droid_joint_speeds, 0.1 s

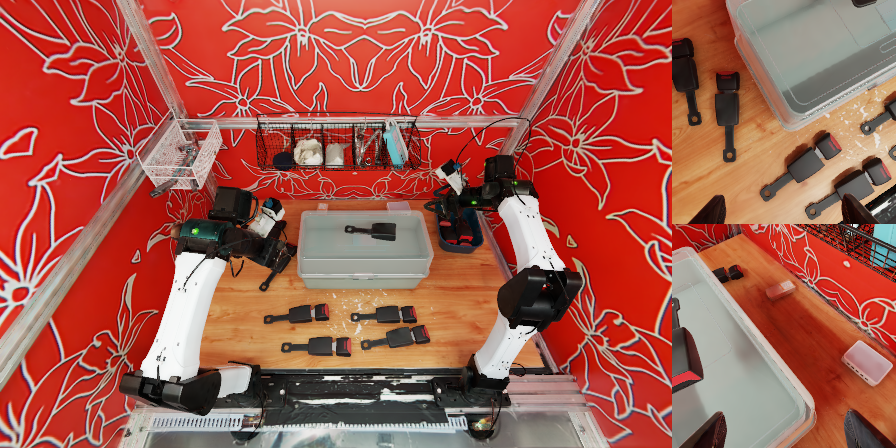R joints -6 107 112 -59 -47 -42, 457 -230 306, 48 69 -55, 80 -59 -5, 68. L joints -9 75 96 -80 13 17, 272 227 316, 45 -30 -84, -50 -87 5, 69. Camera -129 66 887, 65 0 -76, 0 -100 0

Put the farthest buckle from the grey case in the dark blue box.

[0.56, 0.03, 0.03, -0.18, 0.17, -0.42, 0.30, 0.10, -0.01, 0.00, -0.16, -0.13, -0.07, 0.28]
